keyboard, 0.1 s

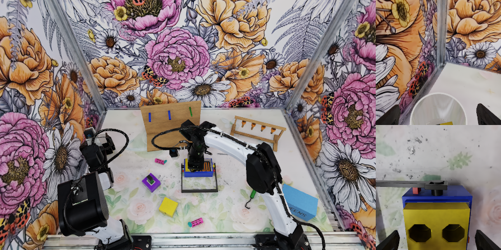R 25 807 458, -17 99 0, -1 0 100, 79. L -403 708 523, -39 14 91, 92 0 39, 81. Camera 880, 0 76 65, 100 0 0

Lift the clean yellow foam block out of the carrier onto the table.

R> x9 L> x1
